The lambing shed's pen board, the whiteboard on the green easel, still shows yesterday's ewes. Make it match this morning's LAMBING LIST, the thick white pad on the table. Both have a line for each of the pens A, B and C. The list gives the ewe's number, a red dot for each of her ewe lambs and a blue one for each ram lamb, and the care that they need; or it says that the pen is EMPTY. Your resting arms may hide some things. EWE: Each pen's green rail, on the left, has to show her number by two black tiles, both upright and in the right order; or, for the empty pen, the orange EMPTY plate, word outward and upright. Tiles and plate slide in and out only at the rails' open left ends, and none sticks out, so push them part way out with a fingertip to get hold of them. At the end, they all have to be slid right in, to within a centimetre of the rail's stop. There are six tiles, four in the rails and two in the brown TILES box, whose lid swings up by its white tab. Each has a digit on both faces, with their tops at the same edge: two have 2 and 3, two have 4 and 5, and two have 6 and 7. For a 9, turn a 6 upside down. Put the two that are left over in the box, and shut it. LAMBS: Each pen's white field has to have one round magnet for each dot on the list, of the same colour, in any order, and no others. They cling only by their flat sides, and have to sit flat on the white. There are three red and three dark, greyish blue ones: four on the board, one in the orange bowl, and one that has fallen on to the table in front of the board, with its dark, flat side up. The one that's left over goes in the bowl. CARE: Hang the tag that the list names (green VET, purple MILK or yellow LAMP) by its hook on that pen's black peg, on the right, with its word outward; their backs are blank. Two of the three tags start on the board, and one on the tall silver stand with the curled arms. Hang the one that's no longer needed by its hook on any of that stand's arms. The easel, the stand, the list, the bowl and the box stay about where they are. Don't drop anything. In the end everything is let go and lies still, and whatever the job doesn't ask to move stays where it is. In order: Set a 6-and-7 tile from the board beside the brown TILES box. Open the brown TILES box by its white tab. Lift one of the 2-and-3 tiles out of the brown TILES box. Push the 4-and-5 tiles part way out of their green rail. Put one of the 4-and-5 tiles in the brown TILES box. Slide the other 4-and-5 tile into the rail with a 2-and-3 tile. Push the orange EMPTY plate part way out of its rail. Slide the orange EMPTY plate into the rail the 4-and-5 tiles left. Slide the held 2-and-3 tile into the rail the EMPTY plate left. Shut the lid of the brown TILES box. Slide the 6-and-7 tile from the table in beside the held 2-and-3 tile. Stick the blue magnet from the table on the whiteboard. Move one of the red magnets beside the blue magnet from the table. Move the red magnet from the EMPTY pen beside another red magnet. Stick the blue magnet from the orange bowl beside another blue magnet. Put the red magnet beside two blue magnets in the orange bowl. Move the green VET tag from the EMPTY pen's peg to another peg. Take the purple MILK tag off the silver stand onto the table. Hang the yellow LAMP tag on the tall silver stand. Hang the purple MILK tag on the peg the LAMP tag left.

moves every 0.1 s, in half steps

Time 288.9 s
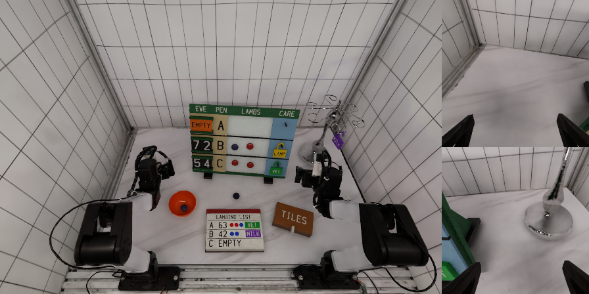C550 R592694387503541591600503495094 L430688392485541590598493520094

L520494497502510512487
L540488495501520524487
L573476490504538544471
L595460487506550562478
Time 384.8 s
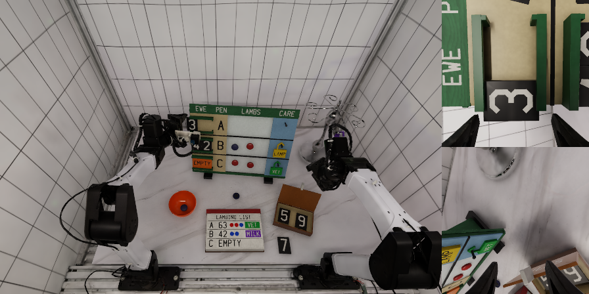C550 R588681368499590543554537424053 L461655414545529584499595468081

R474520520455440480491 L397526413467488507500
R472524516451428479485 L408548373445484508500
R469528506446418477490 L421572351428480508500
R469532498447414481494 L431604338412478506500
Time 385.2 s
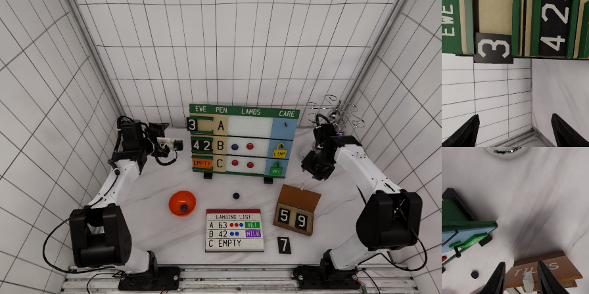C550 R585684373498598521578515439037 L446657399536546581501586450081

R471536494445412483500 L428630330402474505500
R474560471458432490500 L431630336404472505500
R475582451471452494500 L438616341412474504500
R473562419481470497500 L453586365430480504500
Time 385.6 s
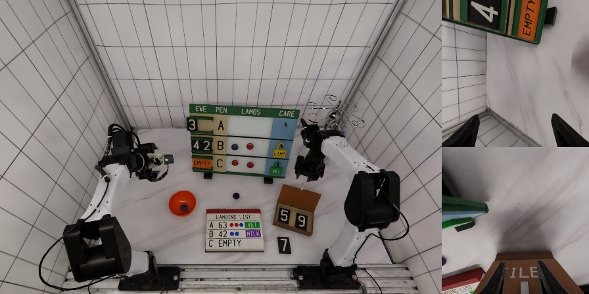C550 R581694369499600500593501463036 L435673379525576560511560420081

R467528410492482497500 L466562388446486503500
R461484410506488499500 L481538422464492505500
R461468404508494501500 L493522447476498503500
R461494392 L497512464484500504500
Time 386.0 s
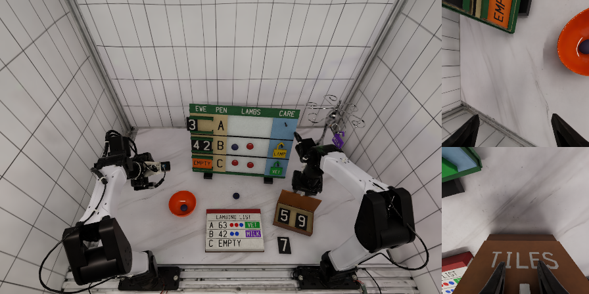C550 R576694355499600502595501470036 L433678371522584549515547413081

R462522388 L496508472488502504500
R470554397492502499500 L496506474490502503500
R474568417494504499500 L497504476492502503500
R483568448496504501500 L497502480494500503500
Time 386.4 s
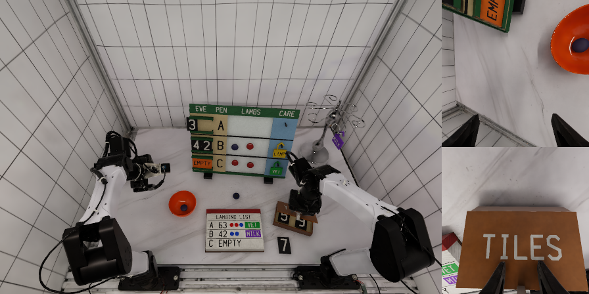C550 R571700340500600500596500471036 L432679369522586546514544411081

R484562472 L496500488
R486550490 L499500494
R488544498
R490528501
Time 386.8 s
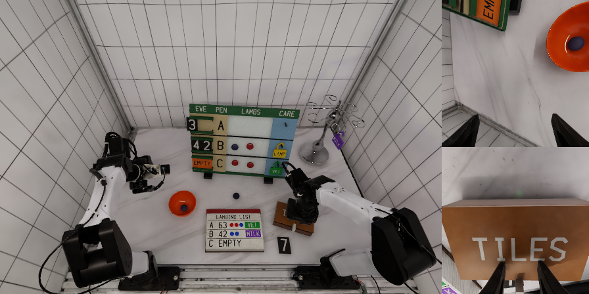C550 R570709335500600499595500469036 L432679367521587545514543411081

R492516503
R492510503
R494508499
R495508497
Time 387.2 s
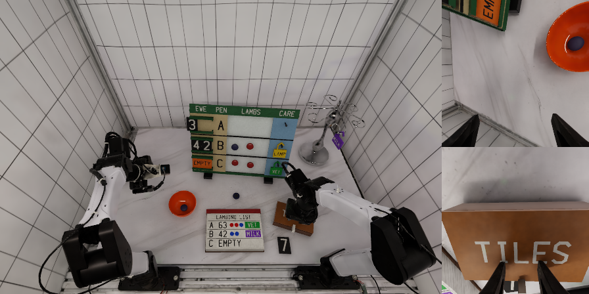C550 R570710336499600501595501469036 L432679367521587545514543411081

R497508494
R497506494
R499504496
R499502496
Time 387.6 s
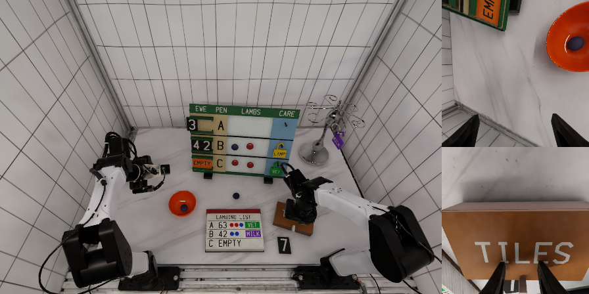C550 R570711336500600500595500469036 L432679367521587545514543411081

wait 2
R500480498
R500456498
R488440473500490498530
R475428451502480498530
R462444418502466498521
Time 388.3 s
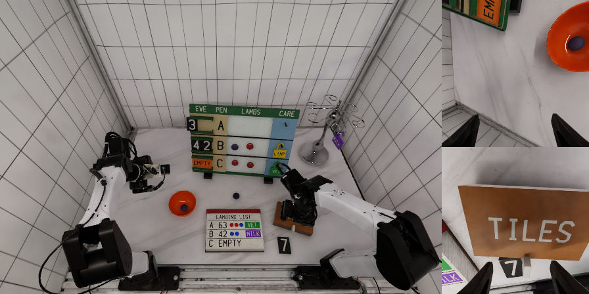C550 R567706333500600499597500475066 L432679367521587545514543411081

R460462403501462496500
R466496412500466498500
R477526424500472498500
R494538458500488498500
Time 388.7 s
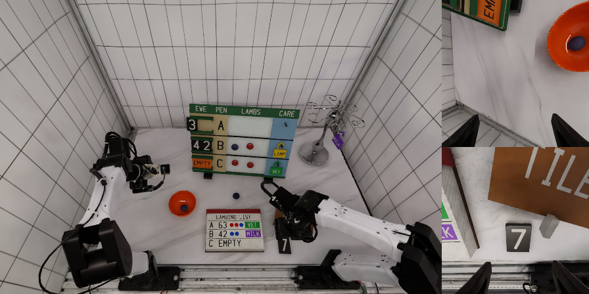C550 R559705316501600498600499500069 L432679367521587546514544411081

R494538489
R491518509507502505500
R492508513507502505500
R493498511506502503500
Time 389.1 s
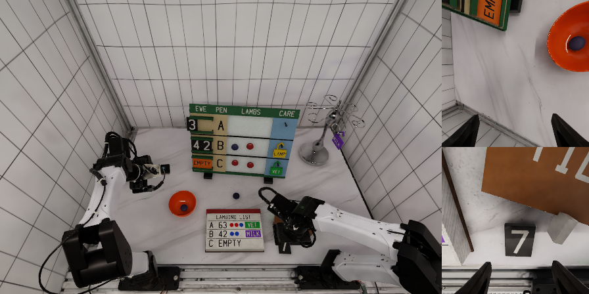C550 R559709315501600498600499501069 L432679367521587546514544411081

R497496508
R501496506
R503496506
R503498506
R503498506
R501498504
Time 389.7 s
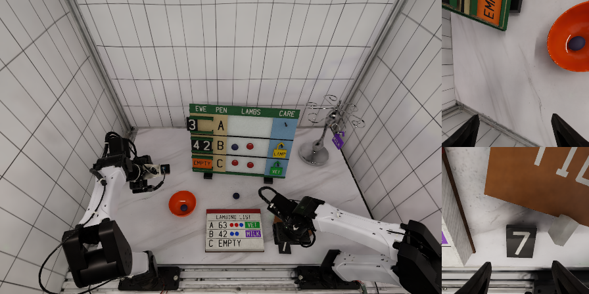C550 R558709316500600499600500501069 L432679367521587546514544411081

hold
hold
hold
hold
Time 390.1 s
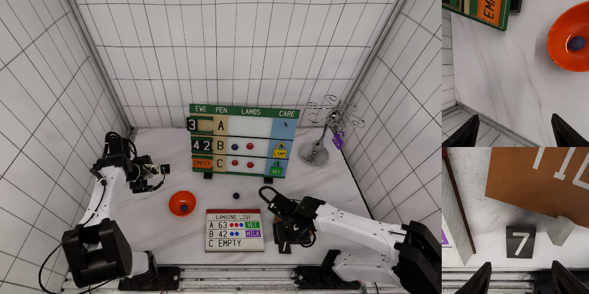C550 R558708316500600500600500501069 L432679367521587546514544411081

hold
R499518496498504500500
R501536492498508500500
R501550494498506500500
R495552497
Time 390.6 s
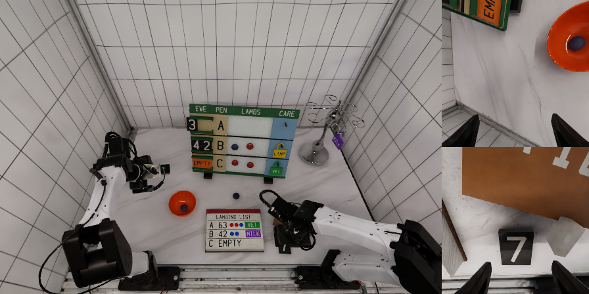C550 R560714315501600499600498498069 L432679367521587546514544411081

R490546503
R487538506
R487522506
R489512506
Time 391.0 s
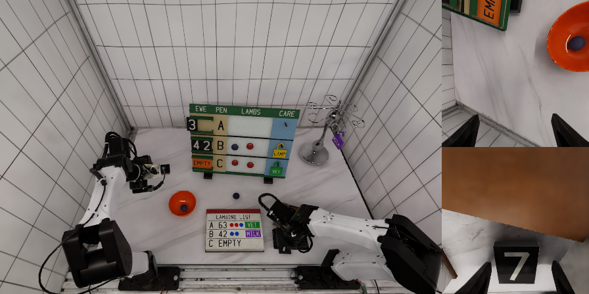C550 R560719315501600500600499497069 L432679367521587546514544411081

R490504503
R494504501
R498504498
R499504496
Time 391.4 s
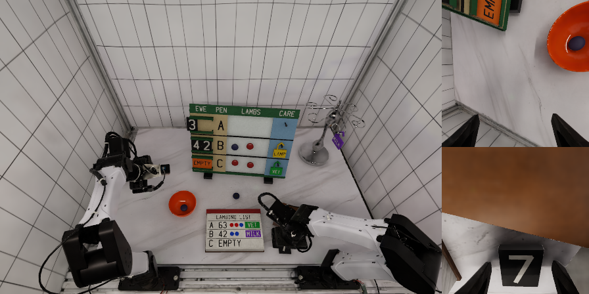C550 R559719316500600501600500497069 L432679367521587545514543411081

R499502496
hold
hold
R500500498498502500465
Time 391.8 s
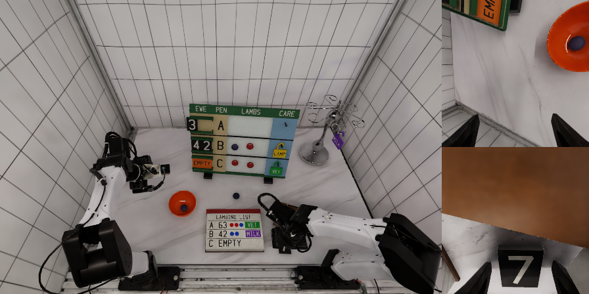C550 R559720315500600500600500497069 L432679367521587545514543411081

R500500498498502500465
R498500498498502500481
R498500498500500500492
R498500500500500500492
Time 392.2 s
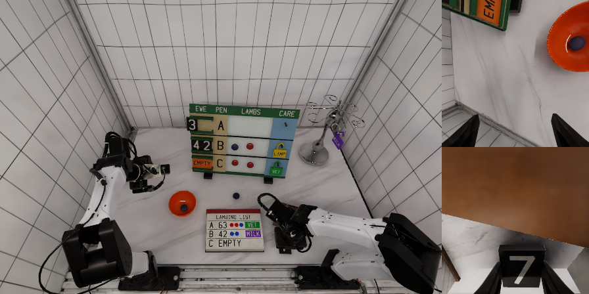C550 R559720315500600500600500497043 L432679367521587545514543411081

R500500500500500500492
R500476500
R500452500
R480426501501498504490
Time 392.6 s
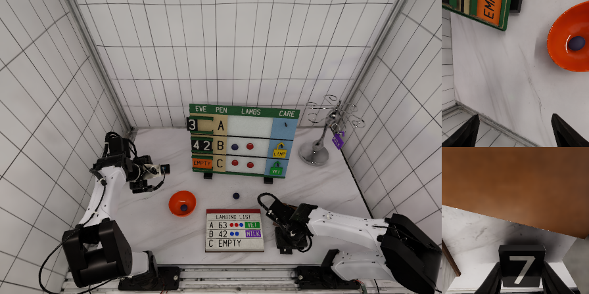C550 R559717315501600499600499497043 L432679367521587545514543411081

R456408506503494508490
R471450508502494502490
R499498506501496496490
R520538501499500490490
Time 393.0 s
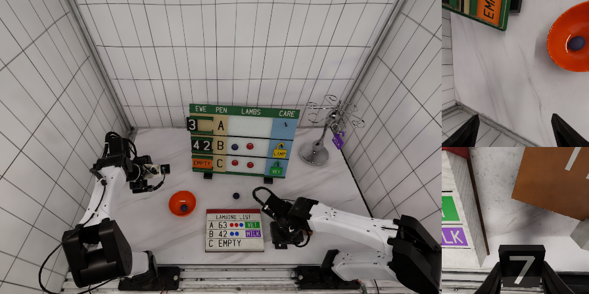C550 R553710316498600500600502500043 L432679367521587545514543411081

R518548502501500492490
R507544509
R500538514508498501490
R496524517508500503490
